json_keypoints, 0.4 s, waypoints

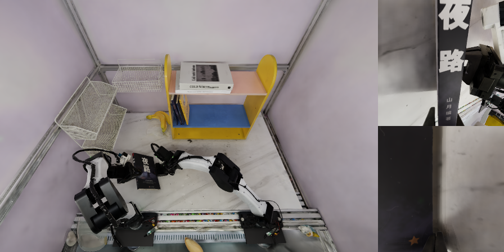R 236 226 13, -3 56 -83, 31 -78 -54, 0. L 200 310 107, 24 -61 -76, 25 -71 65, 11. Camera -117 50 893, 63 -1 -78, -1 -100 0
{"right": {"points": [240.2, 158.7, 112.6, 233.3, 233.8, 18.7, 239.5, 218.2, 7.9]}, "left": {"points": [171.8, 383.4, 197.8, 204.1, 299.5, 116.9, 196.3, 321.3, 97.0]}}

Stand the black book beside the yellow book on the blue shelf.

{"right": {"points": [238.3, 151.6, 115.5, 228.9, 226.2, 21.4, 235.2, 210.7, 10.6]}, "left": {"points": [167.2, 383.6, 207.6, 197.7, 300.5, 125.9, 192.9, 314.4, 112.4]}}
